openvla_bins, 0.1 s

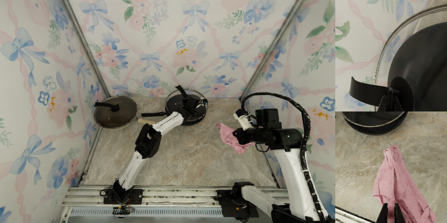R 337 109 683, -20 11 97, 94 -25 22, 8. L 148 -74 955, 14 -44 89, 30 87 39, 7. Camera 882, 1 -63 -77

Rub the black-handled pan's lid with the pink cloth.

128 128 128 128 128 128 0 128 128 128 128 128 128 0
